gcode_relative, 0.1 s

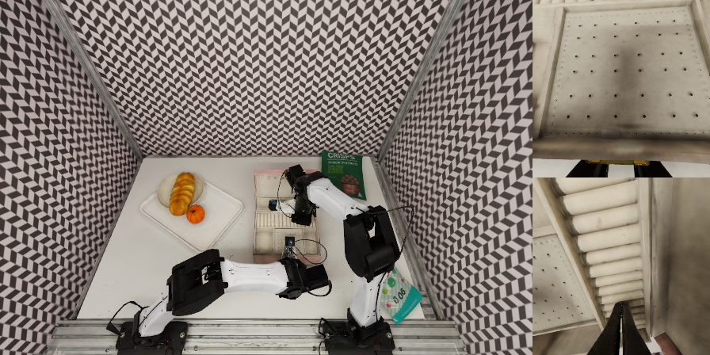R 351 -154 84, 7 3 -100, 98 -18 7, 0. L 205 -104 28, 61 1 -79, -2 -100 -3, 23. Camera -104 -41 894, 63 1 -78, 0 -100 -1

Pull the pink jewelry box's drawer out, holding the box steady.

T2 G91 G1 X0.0 Y0.0 Z0.0 A0.0 B0.0 C0.0 S22.6
